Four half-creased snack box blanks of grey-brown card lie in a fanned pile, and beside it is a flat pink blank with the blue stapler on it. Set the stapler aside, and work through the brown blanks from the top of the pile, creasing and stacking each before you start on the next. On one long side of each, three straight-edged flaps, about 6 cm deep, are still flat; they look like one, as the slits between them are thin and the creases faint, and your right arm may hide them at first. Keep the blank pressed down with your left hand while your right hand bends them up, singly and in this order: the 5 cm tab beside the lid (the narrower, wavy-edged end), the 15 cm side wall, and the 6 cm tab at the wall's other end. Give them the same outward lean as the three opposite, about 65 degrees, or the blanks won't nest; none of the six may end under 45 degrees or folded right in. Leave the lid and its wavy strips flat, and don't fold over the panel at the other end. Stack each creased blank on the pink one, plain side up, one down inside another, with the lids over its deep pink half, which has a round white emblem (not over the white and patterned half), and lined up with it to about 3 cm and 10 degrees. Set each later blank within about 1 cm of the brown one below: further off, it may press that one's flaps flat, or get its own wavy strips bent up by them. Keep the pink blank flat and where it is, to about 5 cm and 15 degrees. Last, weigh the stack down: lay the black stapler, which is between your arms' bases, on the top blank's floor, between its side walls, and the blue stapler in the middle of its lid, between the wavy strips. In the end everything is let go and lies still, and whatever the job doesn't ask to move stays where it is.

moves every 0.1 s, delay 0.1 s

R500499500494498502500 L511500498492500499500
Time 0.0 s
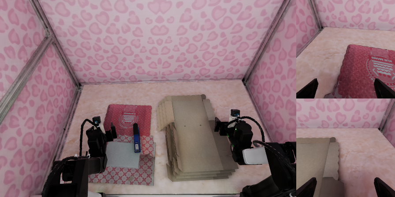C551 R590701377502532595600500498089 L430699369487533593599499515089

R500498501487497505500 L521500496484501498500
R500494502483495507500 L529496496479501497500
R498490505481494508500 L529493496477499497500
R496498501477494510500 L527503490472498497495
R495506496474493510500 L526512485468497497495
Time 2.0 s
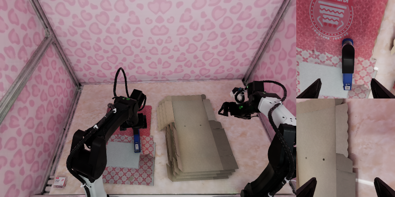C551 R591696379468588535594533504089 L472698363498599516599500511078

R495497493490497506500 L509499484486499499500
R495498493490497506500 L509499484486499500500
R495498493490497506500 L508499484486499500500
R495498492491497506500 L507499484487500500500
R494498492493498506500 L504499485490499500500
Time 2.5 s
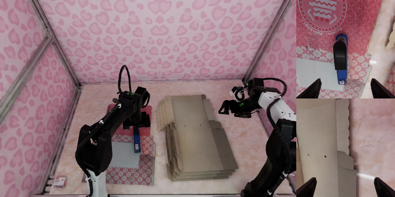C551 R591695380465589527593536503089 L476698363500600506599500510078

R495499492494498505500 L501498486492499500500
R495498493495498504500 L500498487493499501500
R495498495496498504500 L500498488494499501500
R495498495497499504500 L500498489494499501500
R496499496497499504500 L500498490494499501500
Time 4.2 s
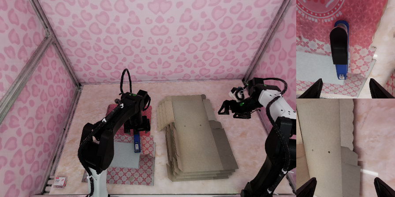C551 R590695378460589521591541502089 L475703356498600494599502511072

L498520506506501498500
L501515507506501498500
L500514505505501499488
L499513503504501499488
L498513501503501500494
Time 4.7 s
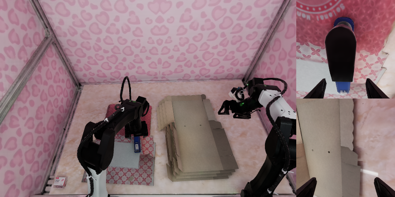C551 R590695377460589521591541502089 L474711356499600496599501512059

L497512500
L497512500
L497513499
L497514498
L496513498
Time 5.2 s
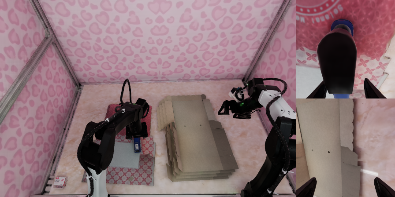C551 R590695377460589521591541502089 L475715356500600498599500512056

L496511498
L496508498
L496507497
L496507496
L496507496
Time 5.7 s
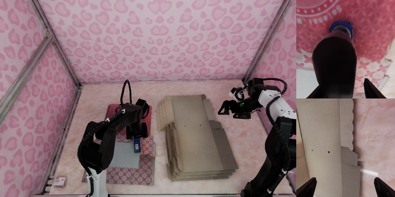C551 R590695377460589521591541502089 L475716357501600498599500512056

L496505497
L498502499
hold
hold
hold
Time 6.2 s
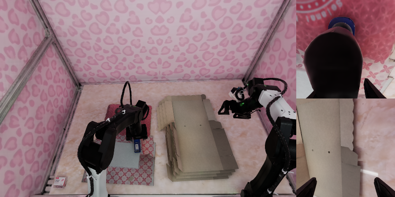C551 R590695377460589522591541502089 L474717356500600498599500511056

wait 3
L499500500500500500494
L499499500500500500494
L499499500500500500488
L500499500500500500488
L500499500500500500488
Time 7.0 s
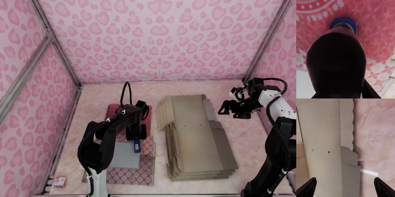C551 R590695377460589522591541502089 L474718356500600498599501511043

L500499500500500500488
L500499500500500500488
L500499500500500499488
L502499500500500499488
L503499501500500499488
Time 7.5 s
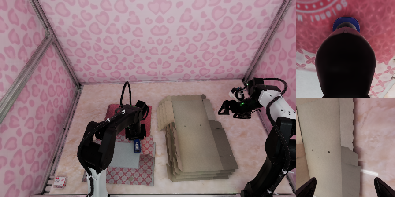C551 R590695377460589522591541502089 L473718356498600497599502511025

L502499501500500499494
L502499501500500499494
L500485502500501499494
L497470502500502499504
L484470508501503499500
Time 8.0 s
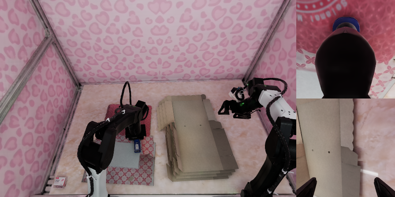C551 R590695377460589522591541502089 L473717355498600497599502510025

L470473514502503499500
L459479516502504499500
L457481517502505499500
L459481519504506499500
L461483520504507499500
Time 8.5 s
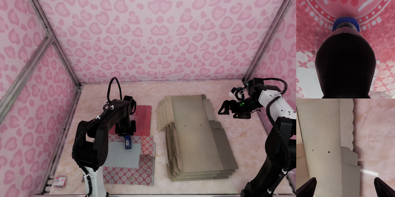C551 R590695377460589522591541502089 L459714360500600494600501510025

L475485514504506500500
L474487514503506500500
L471489515502506500500
L464490519502506500500
L470492516502504500500
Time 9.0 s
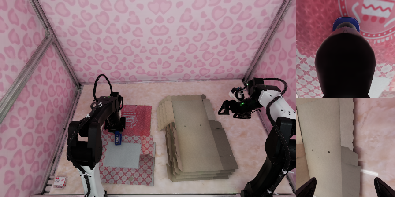C551 R590695377460589522591541502089 L446711365501600497600500505025

L470495514501505500500
L470495513501506500500
L464494518501507500500
L472493515501505500500
L470493515501505500500
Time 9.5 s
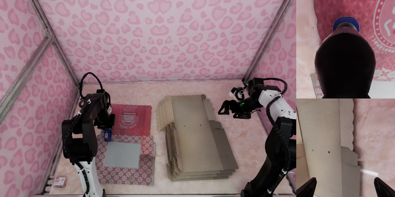C551 R590695377460589522591541502089 L432711370501600497600499502025

L469493513501505500500
L464494516501506500500
L472494512501504500500
L470494513501504500500
L471494512500505500500
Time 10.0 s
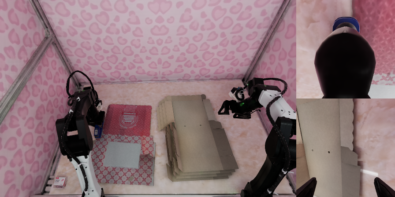C551 R590695377460589522591541502089 L419711374501600497600499499025

L469494515501505500500
L472494512501504500500
L479500507501504500500
L488505505500504500500
L493508506501504500500
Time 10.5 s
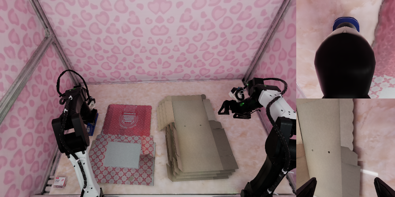C551 R590695377460589522591541502089 L409712378501600497600499496025

L494508507501503500500
L492505507
L492504508
L494504508503501501500
L496504508503501501500
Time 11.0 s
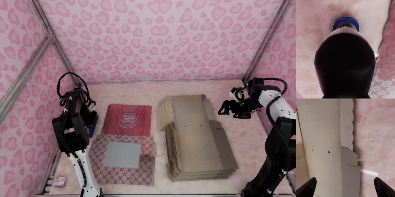C551 R590695377460589522591541502089 L407716378502600495600498493025

L497506507
L498506504
L498505503
L499504502
L499502502
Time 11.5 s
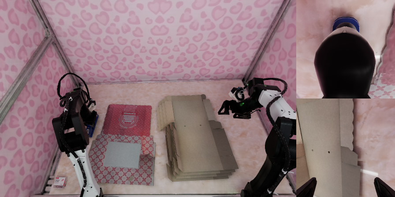C551 R590695377460589522591541502089 L406717379501600497600498492025

L499501502
L499501502
L499501501
hold
hold
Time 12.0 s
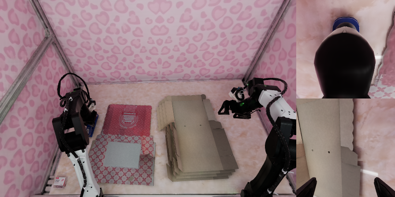C551 R590695377460589522591541502089 L406718379501600497600499492025

hold
hold
hold
L499501500500499500525
L499500500500499500525
L500500500500499500515
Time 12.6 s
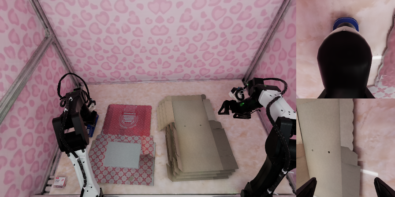C551 R590695377460589522591541502089 L406718380501600498600499492042

L500500499
hold
hold
L500500499500500500512
L500500499500500500512
L500500500500500500506
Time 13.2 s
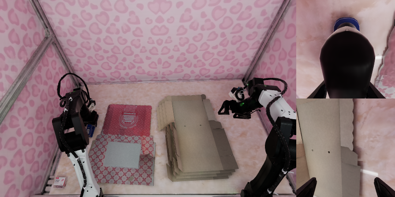C551 R590695377460589522591541502089 L406718380501600498600499492057

hold
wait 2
L500487500500500500509
L500474500500500500509
L500459501502500500510
L500449502503500501505
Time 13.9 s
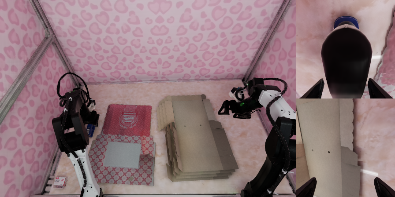C551 R590695377460589522591541502089 L406716380501600497600499492070

L501445499504500501500
L515450495504500500500
L529455492504499500500
L541461491505499499500
L550470490504499498493
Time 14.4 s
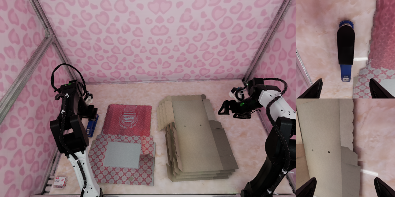C551 R590695377460589522591541502089 L406703380500600501600500493074

L551478490504498498493
L548482493505497498500
L546485494506496498495
L547486496507496497500
L548487496507496497500
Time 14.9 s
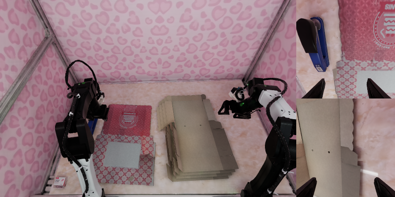C551 R590695377460589522591541502089 L427696375501600502600499492064

L534489499506496498500
L533490498506496498500
L536491496505496498500
L542492492505496497500
L535490496505498498500
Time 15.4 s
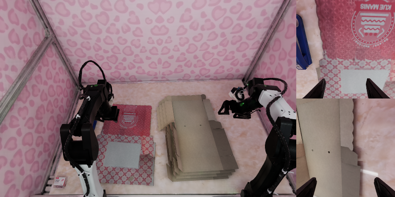C551 R590695377460589522591541502089 L441696372502600505600498494063

L535490496506497498492
L537490495505496498492
L542491492505496498500
L533491495505497498500
L533491494505497498500
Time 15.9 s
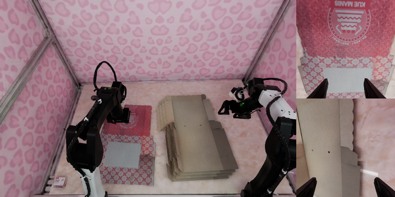C551 R590695377460589522591541502089 L457695369503600507600497495056

L533491494505496498500
L540491492505496498500
L533491494505497499500
L532491494505496499492
L533491494505496499492
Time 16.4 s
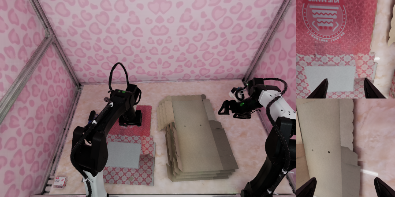C551 R590695377460589522591541502089 L471695365505600508600495495054

L538491492505496499495
L531491494505497499500
L532492495505496499500
L533492496505495499500
L539492496505495499500
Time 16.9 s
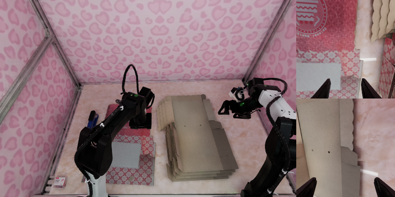C551 R590695377460589522591541502089 L483695361505599510600495497047

L547492495505497498492
L548493496505496499492
L545496495504495500500
L544498494504495500500
L543497493503495500500
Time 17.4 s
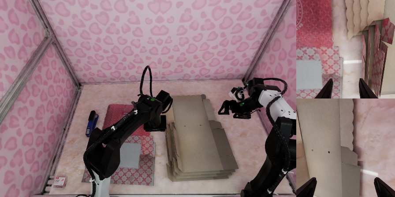C551 R590695377460589522591541502089 L499694357507599513600493498040

L541497492503495501500
L542497493503495501492
L541498492503495501492
L542498492503495500495
L527498495503496501500
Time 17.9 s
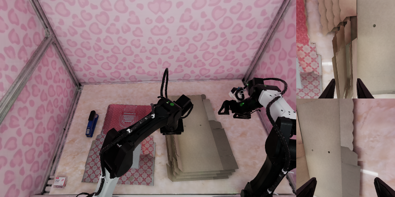C551 R590695377460589522591541502089 L519694353508598516600492500032

L526500497503496500500
L527503499504496499500
L535505502505497497500
L540508500505498497500
L534519502505498496500
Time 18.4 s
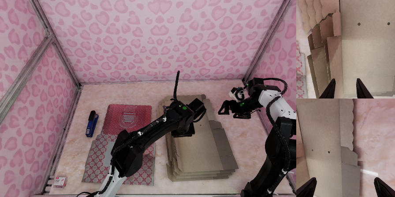C551 R590695377460589522591541502089 L531696351509598519599490503031

L525529506505498496500
L516537508504498497500
R497514498 L509537507503498499500
R493528495500499500500 L505534506503499500500
R491538494 L501530503
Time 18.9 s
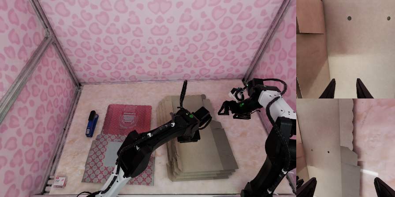C551 R590698376460589521591541502089 L537707350511597520599488503031

R494525501 L501521503
R493518508505499499500 L502515504503499500500
R493516512506500498500 L504509506503499499500
R492520508504500499500 L502510504
R493520506503500499500 L499513502502500501500
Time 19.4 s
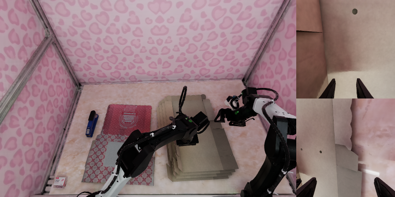C551 R587708374459589519591541502089 L537715350511597520599488503031

R496515508503500499500 L497514501501500502500
R497513508 L498512502501500502500
R498512507 L498512502
R497513504 L497513501501500503500
R497514502 L495514500500500503500
